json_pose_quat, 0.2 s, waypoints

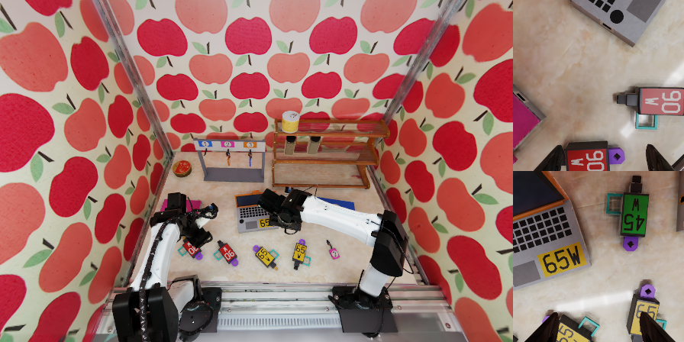R 242 -34 138, 34 -6 -94, -19 -98 0, 70. L 210 279 113, 27 -29 -92, -75 -67 -1, 70. Camera -131 77 889, 64 0 -77, -1 -100 0
{"right": {"position": [0.242, -0.034, 0.138], "rotation": [0.016, 0.980, -0.094, 0.176], "gripper": 0.070}, "left": {"position": [0.210, 0.279, 0.113], "rotation": [0.078, 0.894, -0.401, 0.184], "gripper": 0.070}}

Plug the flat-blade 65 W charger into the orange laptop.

{"right": {"position": [0.208, -0.061, 0.119], "rotation": [0.009, 0.982, -0.132, 0.135]}, "left": {"position": [0.201, 0.251, 0.127], "rotation": [0.094, 0.865, -0.462, 0.170]}}
